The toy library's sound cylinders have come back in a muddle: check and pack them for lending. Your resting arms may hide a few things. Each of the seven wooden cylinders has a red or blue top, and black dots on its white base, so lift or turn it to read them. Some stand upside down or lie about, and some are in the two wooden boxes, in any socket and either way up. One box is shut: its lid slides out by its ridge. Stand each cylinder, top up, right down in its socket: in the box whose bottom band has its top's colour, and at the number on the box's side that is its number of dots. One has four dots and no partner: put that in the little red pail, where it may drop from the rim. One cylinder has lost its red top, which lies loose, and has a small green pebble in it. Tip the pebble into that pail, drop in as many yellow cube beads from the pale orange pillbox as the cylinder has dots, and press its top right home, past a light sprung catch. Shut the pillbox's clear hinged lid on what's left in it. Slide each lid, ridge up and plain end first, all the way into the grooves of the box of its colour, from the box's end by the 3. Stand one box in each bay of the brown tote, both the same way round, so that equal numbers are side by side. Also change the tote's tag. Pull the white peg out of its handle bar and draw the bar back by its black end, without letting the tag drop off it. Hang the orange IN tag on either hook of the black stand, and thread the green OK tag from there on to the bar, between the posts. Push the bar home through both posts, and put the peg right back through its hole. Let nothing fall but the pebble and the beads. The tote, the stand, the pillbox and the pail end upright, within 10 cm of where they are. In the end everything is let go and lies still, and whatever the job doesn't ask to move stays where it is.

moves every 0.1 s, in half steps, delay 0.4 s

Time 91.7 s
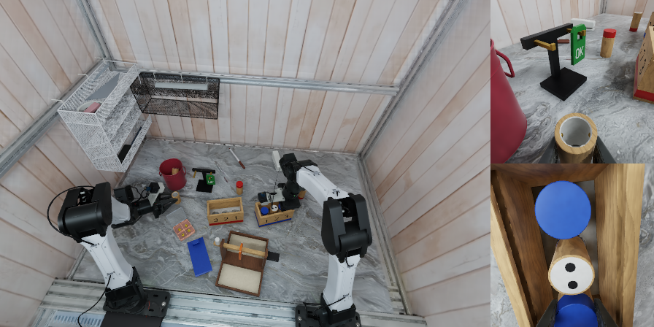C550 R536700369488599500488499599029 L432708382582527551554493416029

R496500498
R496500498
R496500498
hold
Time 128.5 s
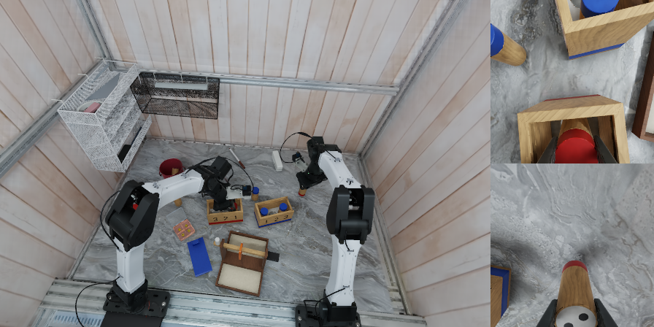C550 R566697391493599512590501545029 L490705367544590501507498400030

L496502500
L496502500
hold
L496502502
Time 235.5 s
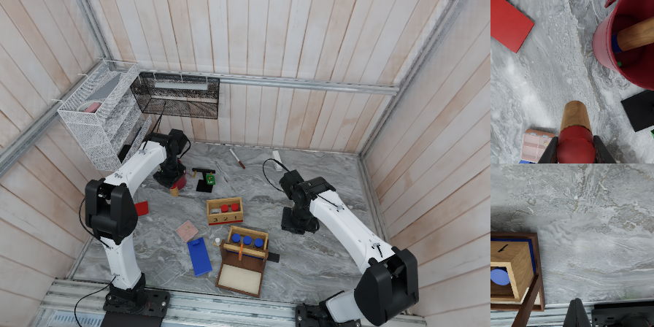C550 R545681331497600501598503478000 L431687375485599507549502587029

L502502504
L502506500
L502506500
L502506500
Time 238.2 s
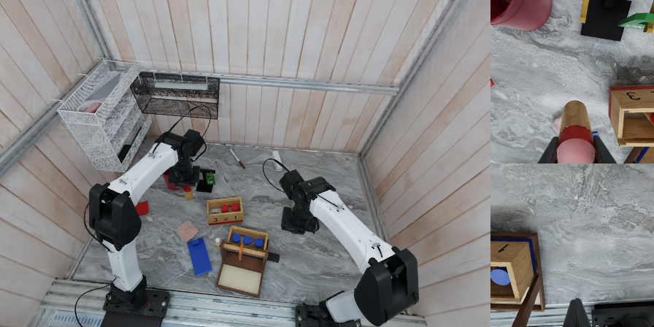C550 R545681331497600501598503478000 L447681369494600506600506499029

L562498483496614496490
L562504483496608496490
L562508483496602496490
L564514483496600496490
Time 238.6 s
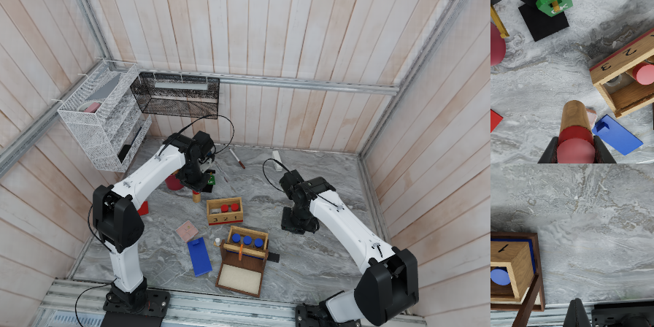C550 R545681331497600501598503478000 L455679367497600507585506447029

L564518483495600494490
L547512489495572494490
L528504497497544494490
L517494506501522494490
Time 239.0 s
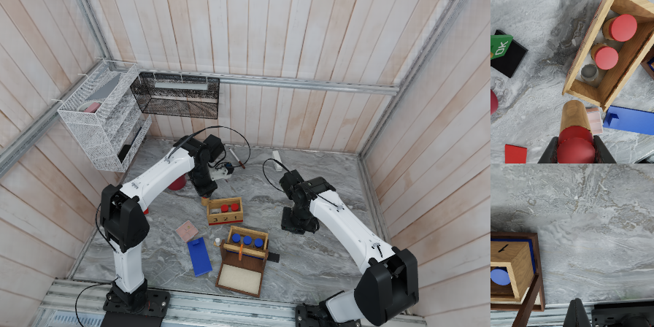C550 R545681331497600501598503478000 L464682365500600504549503413029

L511490507501512494490
L511490507501508494490
L509492507501506494490
L507494505500504496490
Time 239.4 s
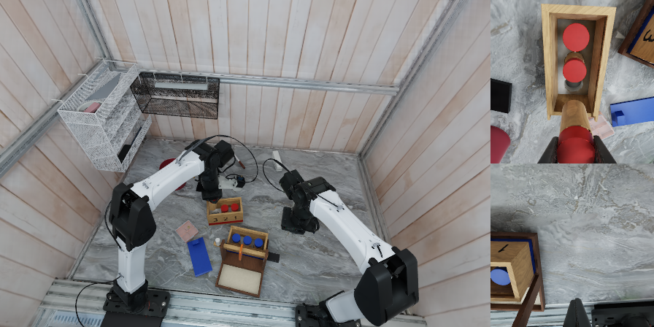C550 R545681331497600501598503478000 L469684364500600501522501403029

L504500502
hold
hold
hold
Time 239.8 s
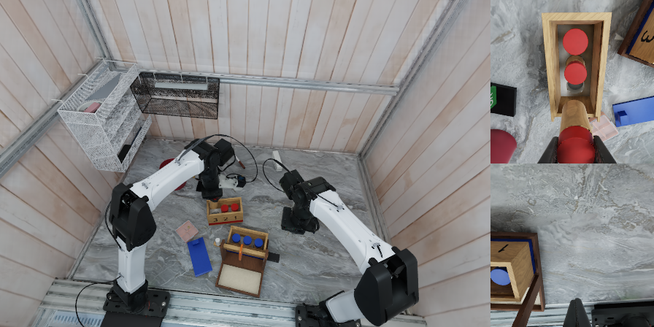C550 R545681331497600501598503478000 L471683365502600502519501402029

hold
hold
hold
hold
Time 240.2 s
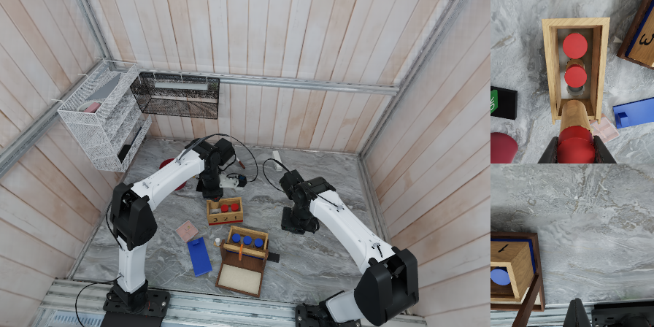C550 R545681331497600501598503478000 L471683365503600501518501402029

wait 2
L502514504502502498490
L507528507506506495490
L507548505504516496490
L504556504502526496490
L500554502500530496490
L498558500498530498490
L498556500498532498490
L500554500498534498490
L502536502500526496490
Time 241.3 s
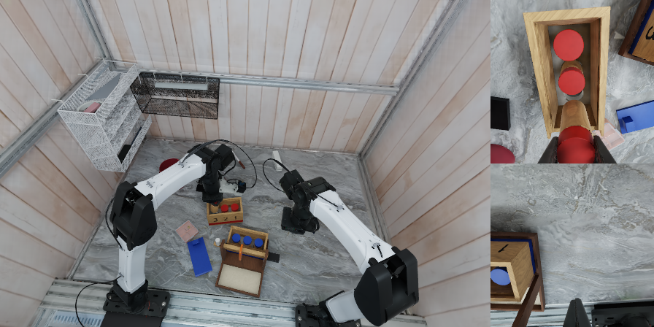C550 R545681331497600501598503478000 L471692365502600499510499401029

L504520502500518496490
L504510502502510496490
L502508500500506498490
L502508498
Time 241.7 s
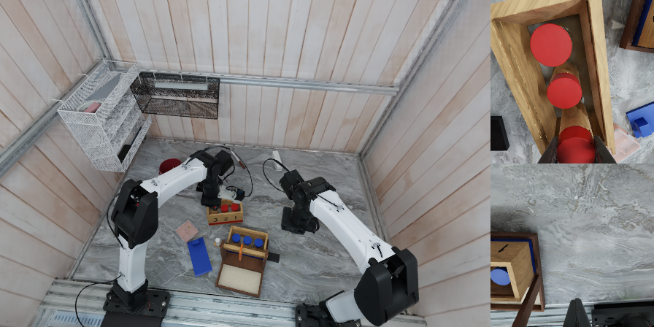C550 R545681331497600501598503478000 L470699365502600497496497400029

L500508496
L500508496
L500506496
hold
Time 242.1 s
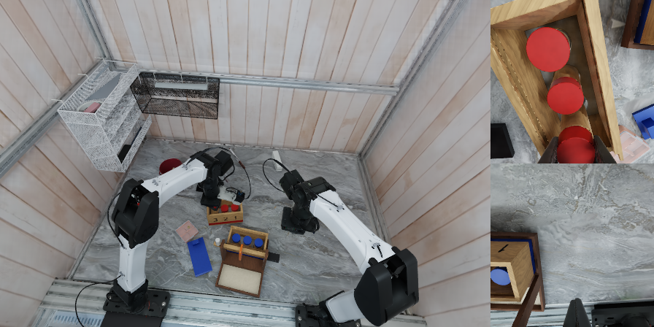C550 R545681331497600501598503478000 L470699365503600497493498400029

hold
hold
L500504498
L502506498
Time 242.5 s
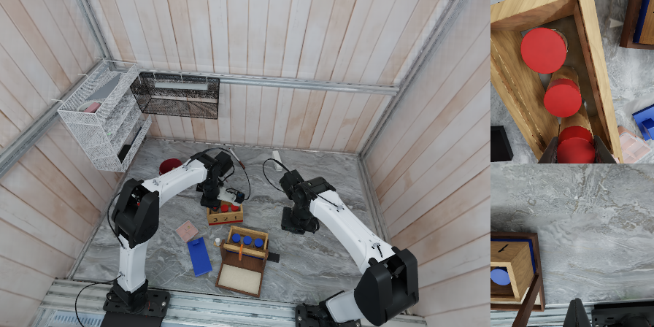C550 R545681331497600501598503478000 L470700365503600497492497400029

L502510498
L502514500
L502510500
L504506502
L506504501506460501490
L508502503510418501490
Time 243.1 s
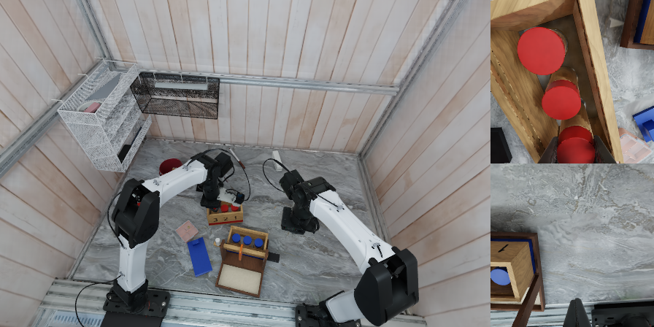C550 R545681331497600501598503478000 L470702365503600496492497400029

L509500505514392502490
L507486511520384502490
L507484505510462501490
L506484503502540498490
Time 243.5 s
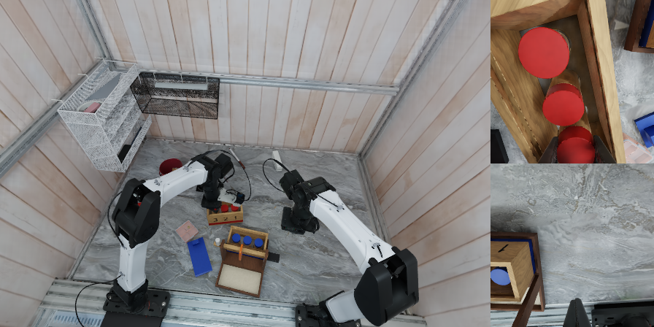C550 R545681331497600501598503478000 L470705364503600497505496400029

L502488502499566492490
L498492500500564486490
L500492502500540486490
L500492500501524490490
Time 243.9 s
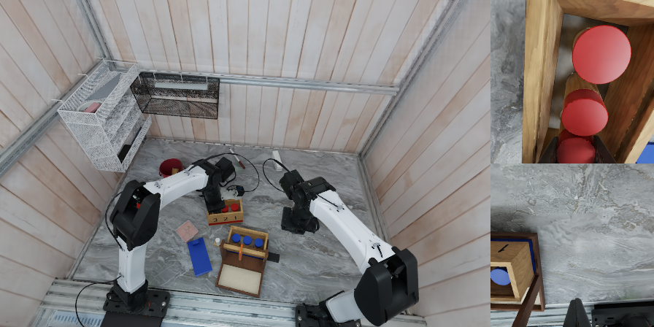C550 R545681331497600501598503478000 L470705364502600502533501405029

L502490498502514496490
L504490498504508498490
L504490498504504498490
L504490498
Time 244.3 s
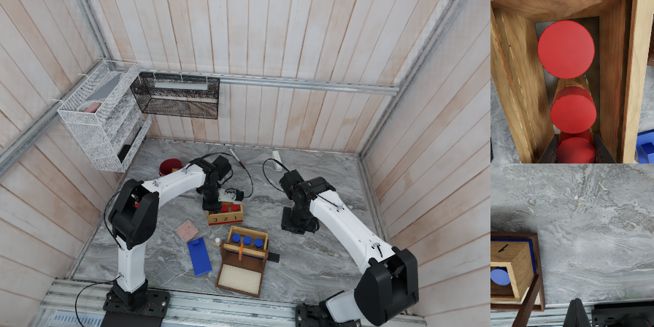C550 R545681331497600501598503478000 L470705365507600499509498400029

L504490498
L502490500
L502490500
L502490500
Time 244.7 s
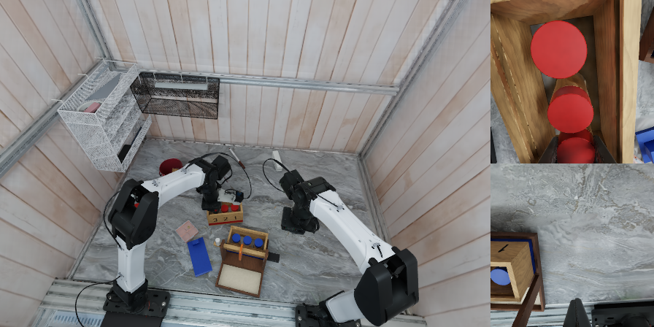C550 R545681331497600501598503478000 L470705365507600499506498400029

L502492500
L500492502
L500496502
hold
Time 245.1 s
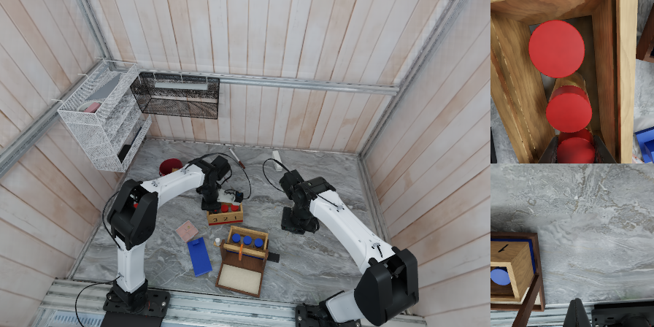C550 R545681331497600501598503478000 L470705365508600499506499400029

hold
hold
L498504502502484496490
L496510504503468492490
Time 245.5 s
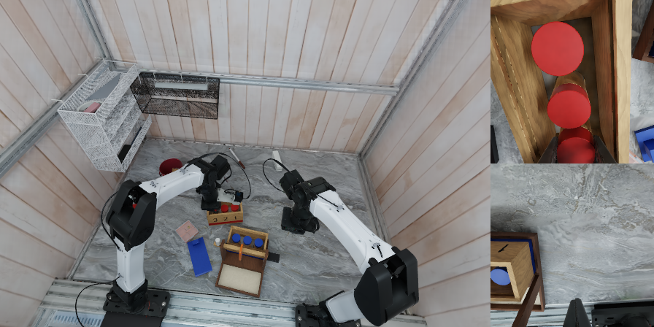C550 R545681331497600501598503478000 L470704365508600500506499400029

L494512503502470486490
L495510507504480481490
L497510506500488486490
L501508506499494490490
L502508504500496496514
L500508502498496498508
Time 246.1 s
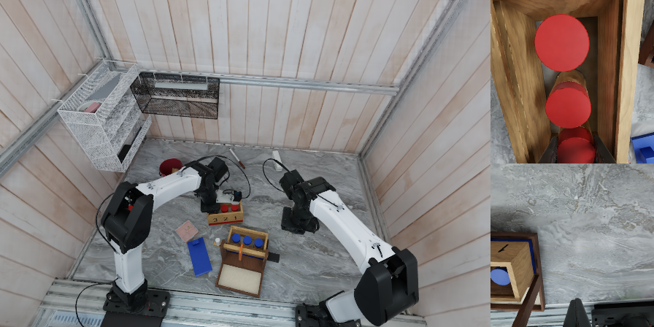C550 R545681331497600501598503478000 L469705364513599503516501401029

L498508502
L498508500
L498508500
L498508500
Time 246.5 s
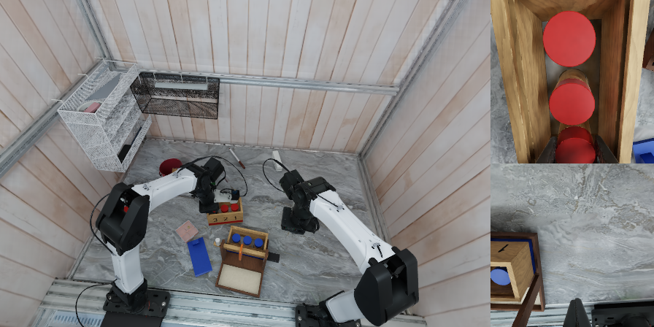C550 R545681331497600501598503478000 L469706364516599503518500402037

L498506500
L498506500
L493486495496500502500
L488466487494500505500
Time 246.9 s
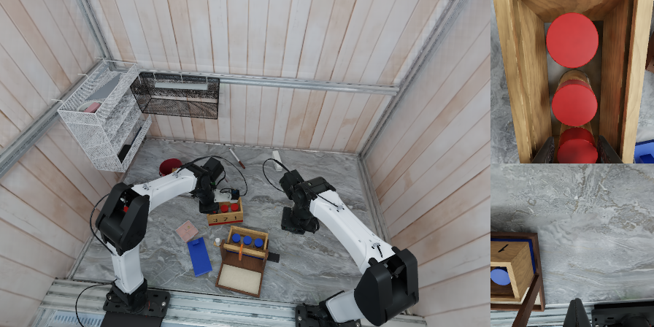C550 R545681331497600501598503478000 L469706364517599503519500402037

L494444497498500502500
L502424504502500500500
L505432507
L502450504
L512448483501498512483
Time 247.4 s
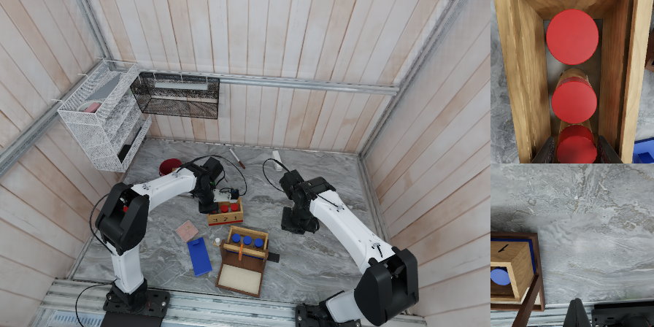C550 R545681331497600501598503478000 L468704363516599501520498402037

L527434469501494524483
L537446472503498526491
L531480474499500526500
L508518479493498527500
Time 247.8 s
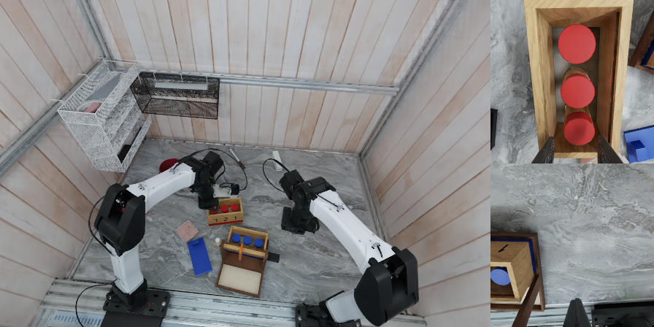C550 R545681331497600501598503478000 L469698364516599501521498402029

L497526488495496525500
L501514494500500518500
L510502497504502514500
L514502498503504512500
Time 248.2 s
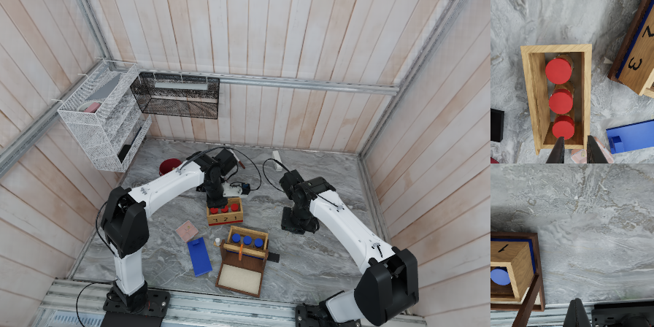C550 R545681331497600501598503478000 L477692359508600502520500402020

L514504498501504512500
L512506499502502514500
L506502499503502512500
L502500502503502510500
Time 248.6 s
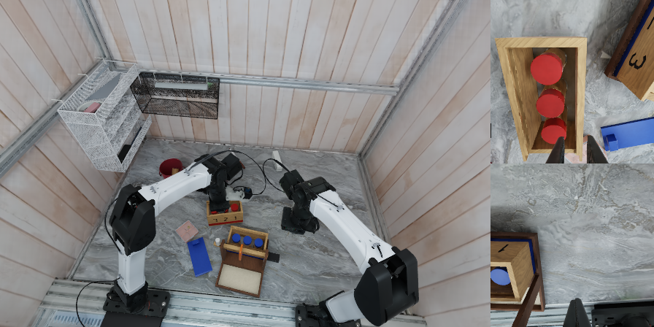C550 R545681331497600501598503478000 L477694358503600500521500402020

L498496502503502508500
L496496504503502508500
L498496504503502508500
L499496506503502508500
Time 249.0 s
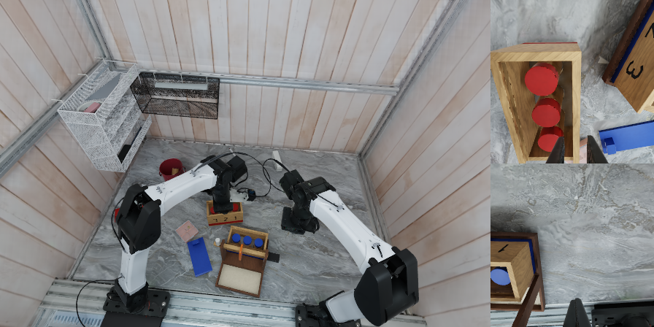C550 R545681331497600501598503478000 L479695357501600500520499402020

L500498504503502506500
hold
L498502498
hold
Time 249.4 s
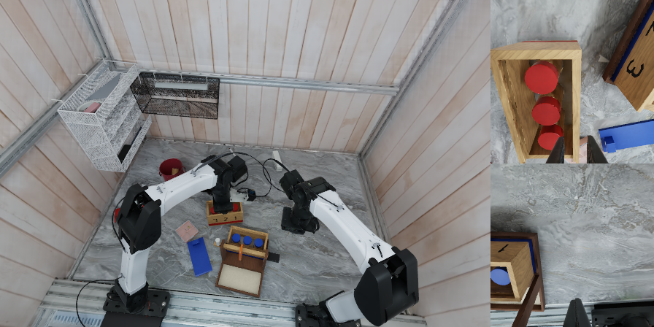C550 R545681331497600501598503478000 L479694358499600500521500402020

hold
hold
hold
hold
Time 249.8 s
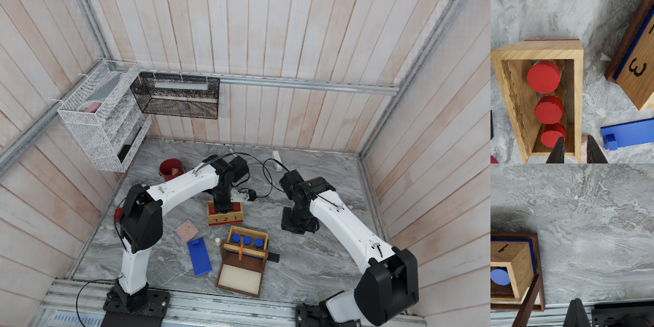C550 R545681331497600501598503478000 L478694358497600501520501402020

L502514500
L502526498
L502534498
L499538494
L500528498
L502526500
L500526500
L498530498
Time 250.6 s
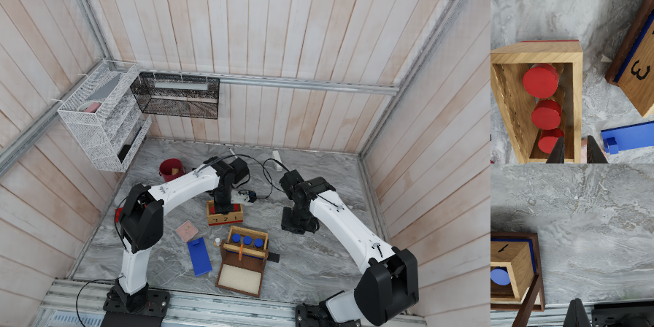C550 R545681331497600501598503478000 L479697357497600500520501402020

L498534496
L498530496
L498524498
L498518498
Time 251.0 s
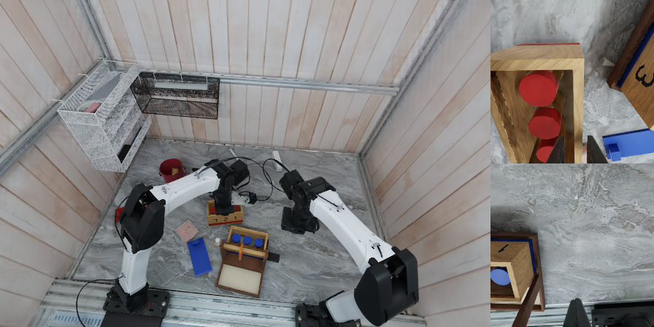C550 R545681331497600501598503478000 L479699358498600501520501402020

L498514498
L496514496
L495514494
L495514494
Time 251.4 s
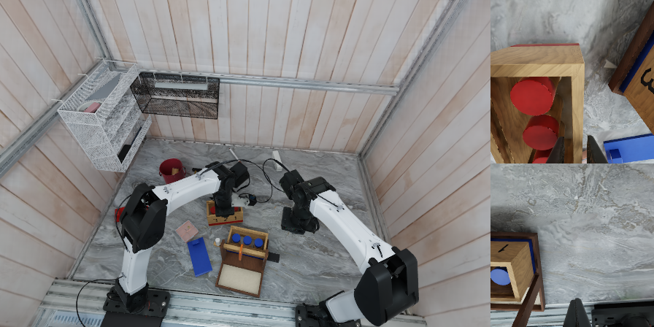C550 R545681331497600501598503478000 L479702358498600501520502402020

L496510496
L498504498
hold
hold
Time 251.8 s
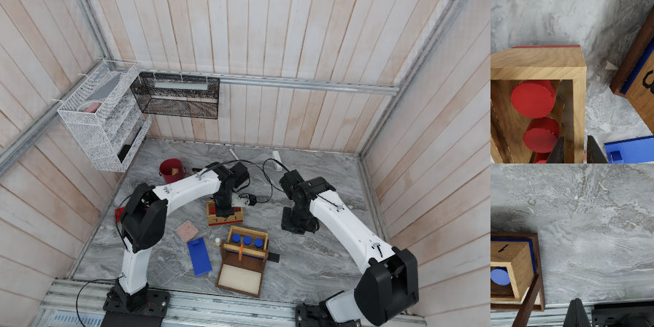C550 R545681331497600501598503478000 L479703358498600501520501402020

hold
hold
hold
L500498500500500500481
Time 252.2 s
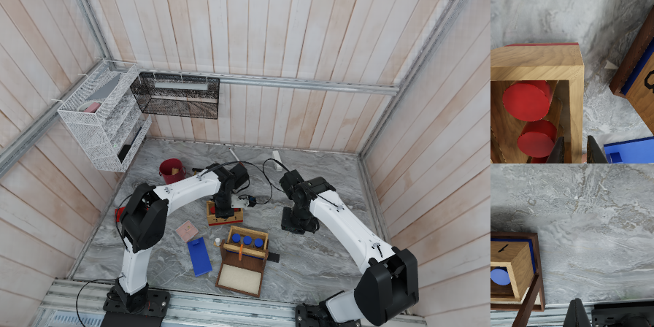C550 R545681331497600501598503478000 L479703357497600501520501402020

L500498500500500500481
L500498500500500500494
L500498500500500500494
L500498500500500500494
hold
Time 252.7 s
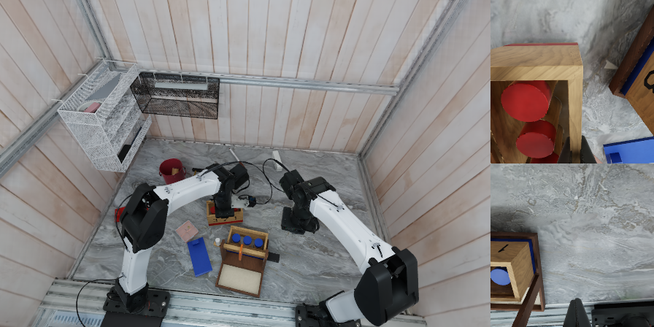C550 R545681331497600501598503478000 L479703357497600501520501402007

hold
L493488495498500502494
L488476487495500507494
L484446482495500507494
L481418478495500507494
L478392468
L475374459
L465362442506500497494
L460350434508500497494
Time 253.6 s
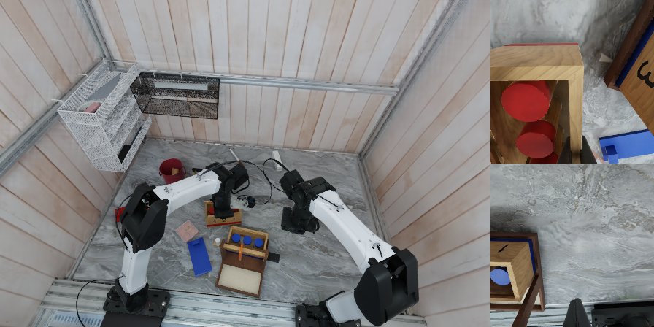C550 R545681331497600501598503478000 L476701355493600496520498402007

L464350436513502492494
L467358437515502490494
L468366435521502486494
L468368433526500479494
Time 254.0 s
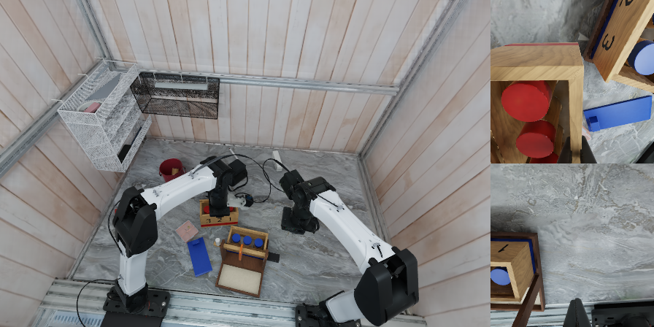C550 R545681331497600501598503478000 L473686348493600496519497402007

L466370427529500473494
L463374426532500466494
L463384422532502462494
L464398417530502462494
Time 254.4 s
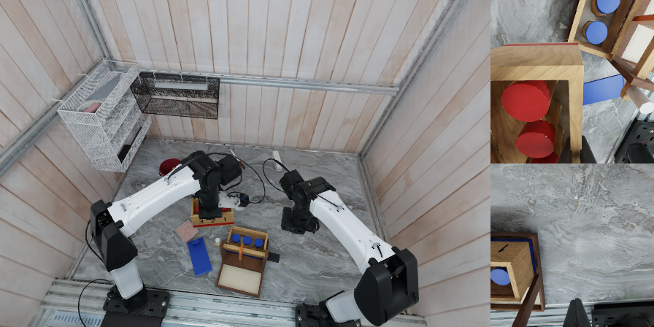C550 R545681331497600501598503478000 L470668338498600503516503401007

L479424420522506467494
L493444424517510472494
L501462439514508478494
L516492450509508491494
